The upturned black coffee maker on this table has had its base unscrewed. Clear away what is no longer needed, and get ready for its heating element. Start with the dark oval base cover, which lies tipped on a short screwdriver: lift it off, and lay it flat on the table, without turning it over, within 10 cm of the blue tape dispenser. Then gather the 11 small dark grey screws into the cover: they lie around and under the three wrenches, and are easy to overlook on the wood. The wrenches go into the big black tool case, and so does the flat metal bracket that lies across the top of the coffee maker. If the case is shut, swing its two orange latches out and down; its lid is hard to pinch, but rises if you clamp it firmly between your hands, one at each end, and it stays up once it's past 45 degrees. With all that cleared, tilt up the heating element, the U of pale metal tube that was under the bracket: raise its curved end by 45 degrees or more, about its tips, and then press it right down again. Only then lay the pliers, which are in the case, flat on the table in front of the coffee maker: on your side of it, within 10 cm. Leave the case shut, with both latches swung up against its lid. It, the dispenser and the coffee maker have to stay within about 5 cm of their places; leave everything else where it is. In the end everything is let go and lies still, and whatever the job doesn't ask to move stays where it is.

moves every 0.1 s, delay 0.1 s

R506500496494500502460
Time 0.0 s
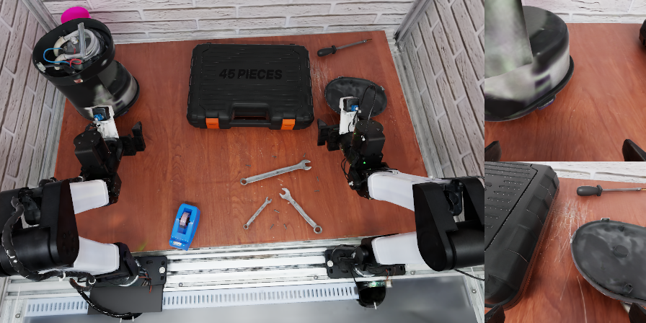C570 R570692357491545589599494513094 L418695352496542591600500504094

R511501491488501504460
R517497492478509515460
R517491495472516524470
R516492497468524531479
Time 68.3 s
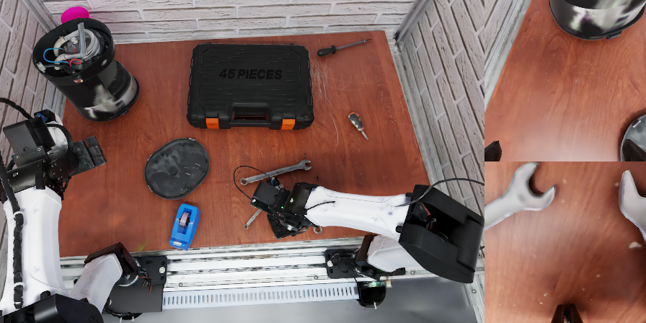C570 R532713284501600499593499537004 L403675321479582553593500536094

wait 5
R503486498500500499496
R506472497499500497496
R486459511502498500496
R464450527505497504496
R443463542509494506496
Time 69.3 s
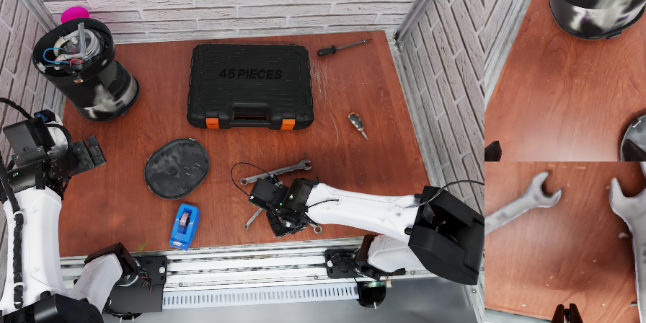C570 R529706286500600500593500538004 L403675321479582553593500536094

R436482549510492505496
R438497551511490502496
R436499553512489503496
R432494556514488505496
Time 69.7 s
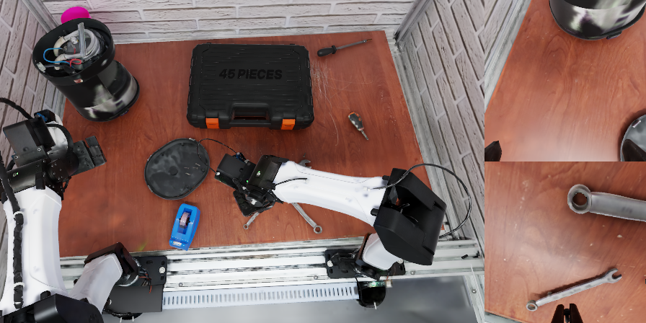C570 R507700300494600507590503544004 L403675321479582553593500536094

R429492557515487506496
R429492556515488506496
R430494555514489505496
R435504552513491504496
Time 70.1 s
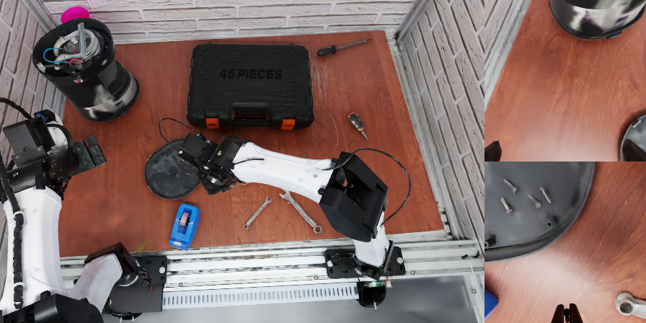C570 R483700316485597517583503555004 L403675321479582553593500536094

R440514548511493503496
R467525530507495500496
R487531515504497498496
R501520505502499497496
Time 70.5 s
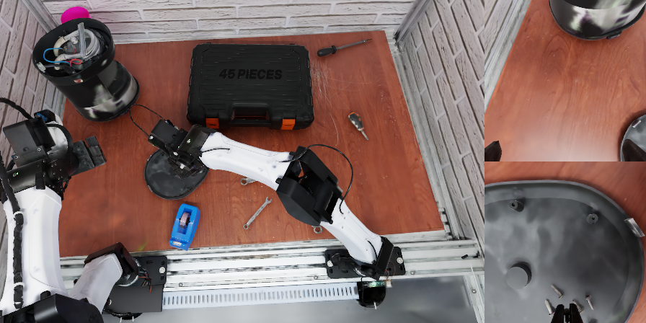C570 R464706328479595524579502561004 L403675321479582553593500536094

R500508505
R499503505
R499501505
R499502504
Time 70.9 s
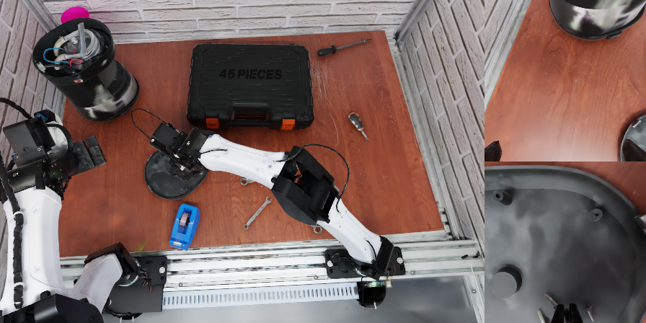C570 R465709328481595523578501562004 L403675321479582553593500536094

R499501504
R500502503
R500502502
R500502501
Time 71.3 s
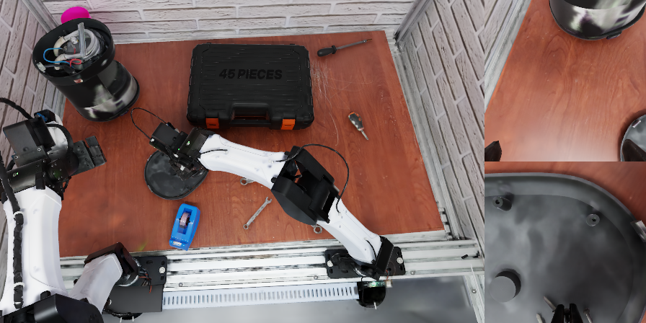C570 R464709329480595525578500562004 L403675321479582553593500536094

R501502500
hold
hold
hold
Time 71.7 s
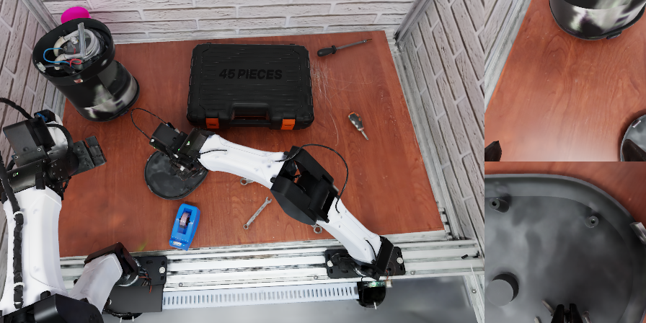C570 R465709329481595526579499562004 L403675321479582553593500536094

R500500499500500500516
R500500499500500500516
R500500499500500500512
hold
hold
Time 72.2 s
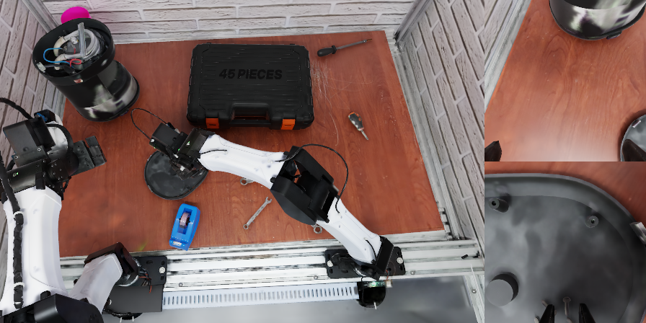C570 R465709329481595526579499562018 L403675321479582553593500536094

hold
R503487499
R506474499499500500500
R529466501496509501500
R550458503494519503500
R573459506492532505500
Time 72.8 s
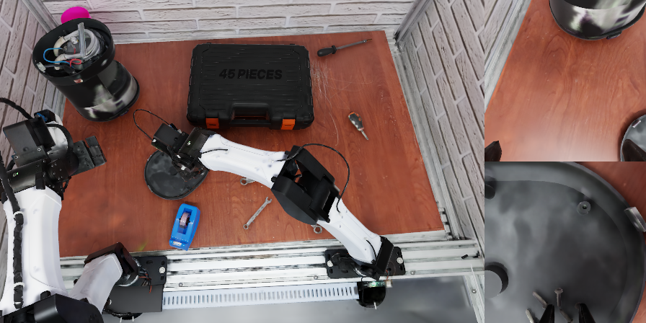C570 R469709329485596524580498560018 L403675321479582553593500536094

R582464508491542506500
R583475505490548506500
R583485502490552504500
R582488499491554503500
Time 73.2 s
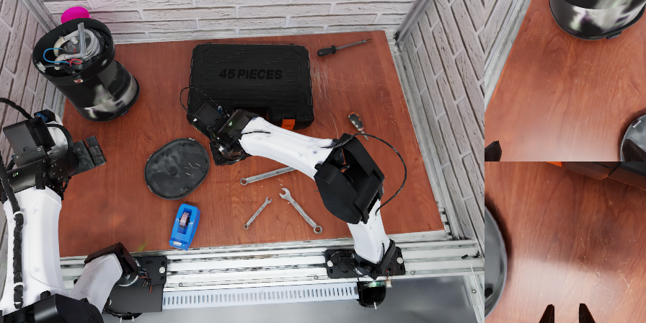C570 R497702333494598520597501523018 L403675321479582553593500536094

R582487499492555503500
R582486501495555502500
R583486502497553502500
R580490502499547501500
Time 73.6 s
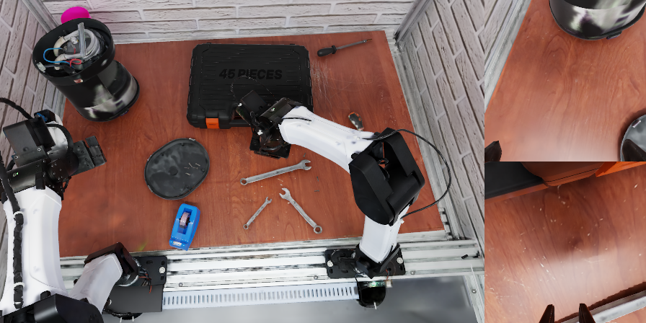C570 R526702337504599514595500468018 L403675321479582553593500536094

R578494502500541500500
R554505499500527500500
R531513497500515500500
R510509498501506500500
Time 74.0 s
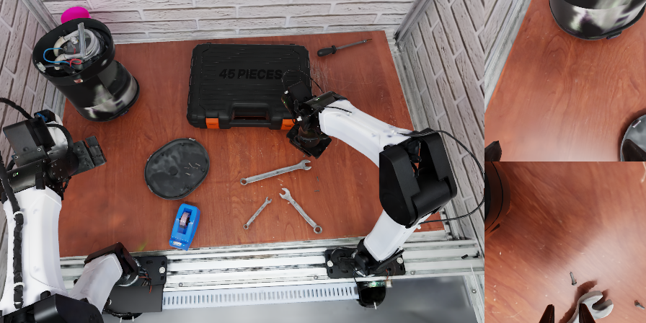C570 R550704338510599508575497434018 L403675321479582553593500536094

R500501500502502501500
R498496503503502501500
R499496501
R500496499
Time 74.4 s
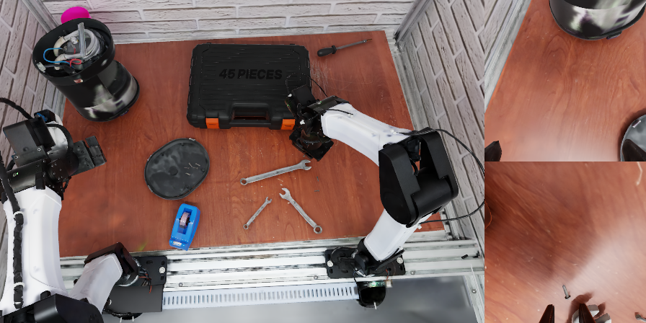C570 R551706338510599509573499432018 L403675321479582553593500536094

R501496498
R501496498
R501496498
R501496498
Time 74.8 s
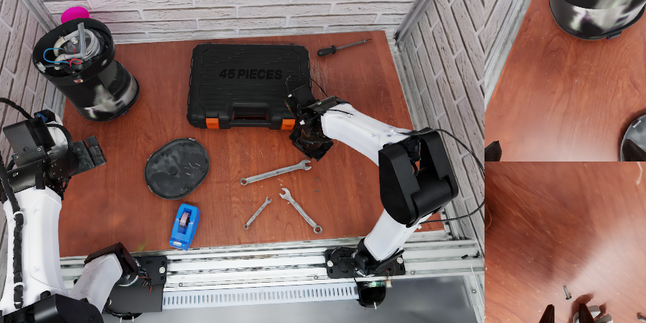C570 R551706338510599509572499431018 L403675321479582553593500536094

R501496498
R500496498
R500498499
hold
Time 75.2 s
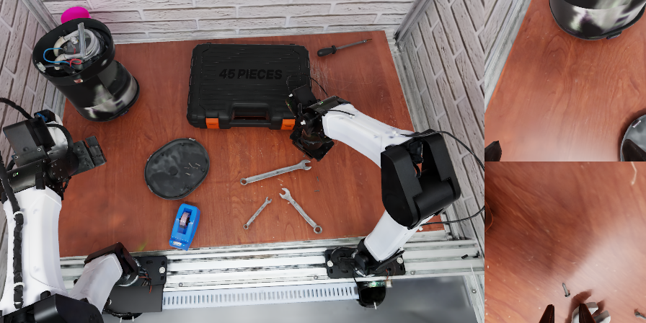C570 R551705338510599509572499431018 L403675321479582553593500536094

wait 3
R500505503
R501510507
R501514507
R502518506
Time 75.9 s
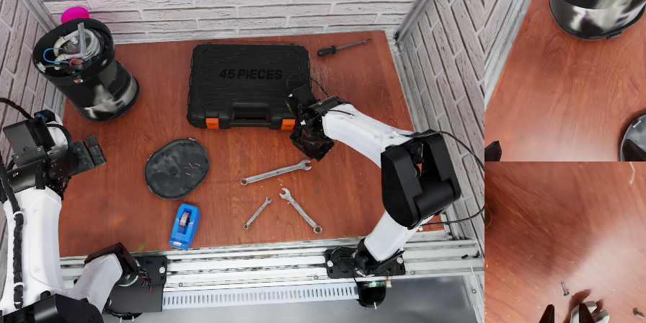C570 R551705338510599510572499431018 L403675321479582553593500536094

R503520504
R503520502
R502517502
R502516503
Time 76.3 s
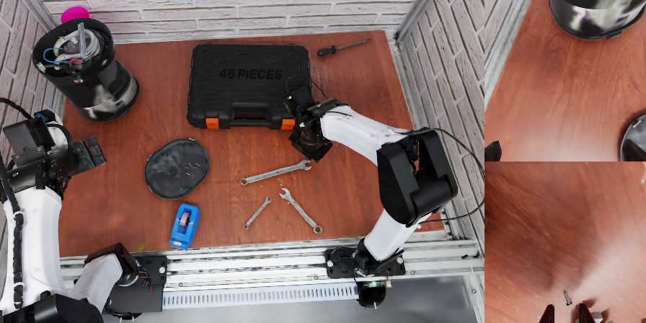C570 R551708339510599510572500431018 L403675321479582553593500536094

R502515502
R503515501
R503513501
R503511501
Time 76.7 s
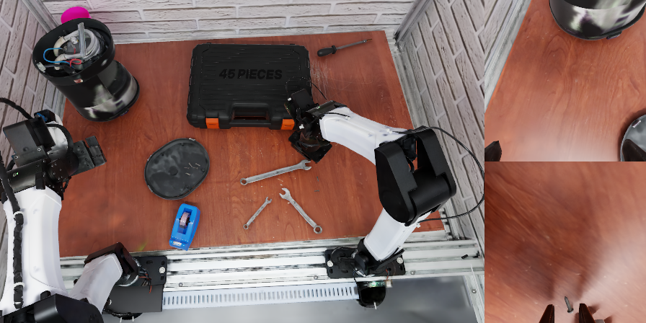C570 R551710339510599510572500431018 L403675321479582553593500536094

R503510502
R503510501
R503510501
R503509501
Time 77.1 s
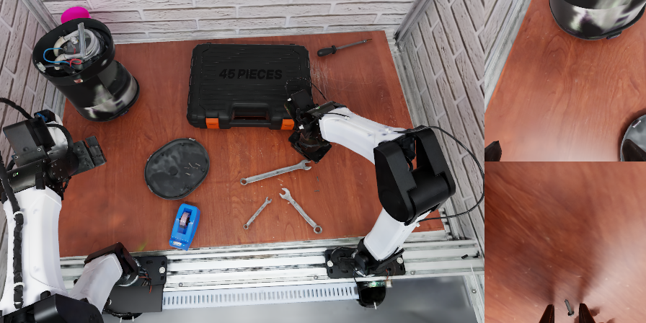C570 R551711339510599510572500431018 L403675321479582553593500536094

R502505501
R501502501
hold
hold
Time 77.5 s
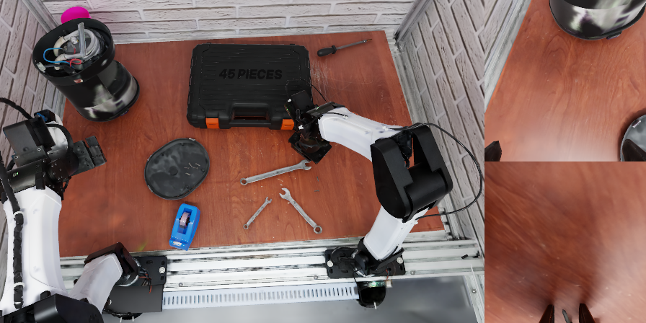C570 R552712339510599509572499431018 L403675321479582553593500536094

R500501500499500500481
R500501500499500500481
R501501499499500500495
hold
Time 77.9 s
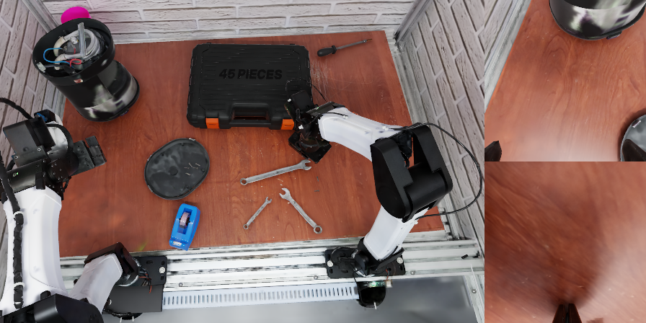C570 R552712339510599510573500431002 L403675321479582553593500536094

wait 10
R502488496498500499498
R502475493496500499498
R485459495498495500498
R466445501502489502498
R439451503506479504498
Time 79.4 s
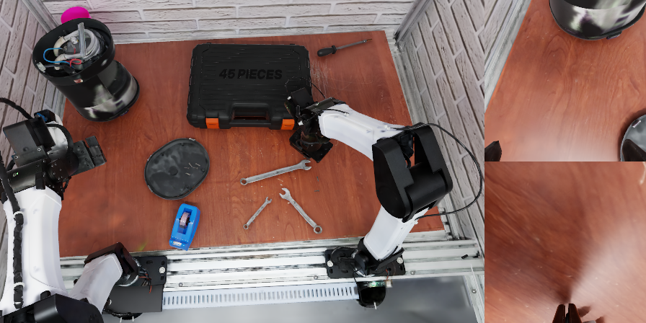C570 R551708338511599506574496432002 L403675321479582553593500536094

R421465500508471505498
R416480496507466504498
R417490496506463502498
R417494498507461500498
